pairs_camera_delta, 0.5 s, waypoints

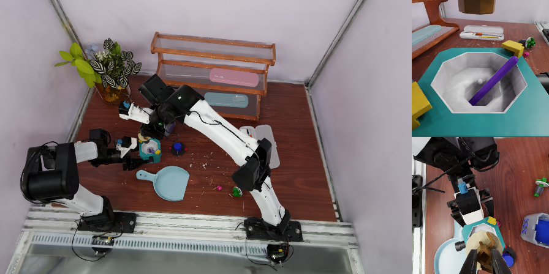R -199 -19 737, -61 33 72, 15 -84 52, 14. L -230 66 875, 94 -3 34, 20 85 -49, 58. Camera 883, 2 -51 -86

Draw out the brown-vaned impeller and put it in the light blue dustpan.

R: position x=+7 y=+3 z=-15 rotation rx=+1.5 ry=-4.4 rz=+2.0 grip=-14 | L: position x=+0 y=+1 z=+0 rotation rx=+0.0 ry=-0.2 rz=+0.2 grip=-41
